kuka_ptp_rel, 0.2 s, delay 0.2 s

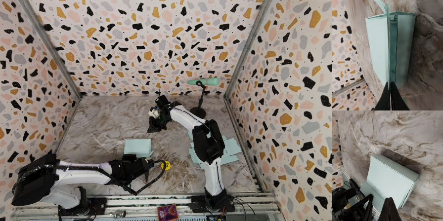R joints 30 117 96 -51 -37 22, 341 7 128, -8 64 -76, 23 -73 -64, 0. L joints -69 84 39 -23 -48 29, 212 94 75, 78 3 -62, -62 -1 -78, 1. Camera -142 -67 858, 66 -3 -75, -2 -100 1

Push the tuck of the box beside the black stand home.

R: PTP_REL {A1 1.72, A2 0.85, A3 1.94, A4 -3.44, A5 2.67, A6 -2.31}
R: GRIP(0.5)
L: PTP_REL {A1 -0.07, A2 0.01, A3 0.11, A4 -0.11, A5 -0.04, A6 -0.11}
L: GRIP(0.0)
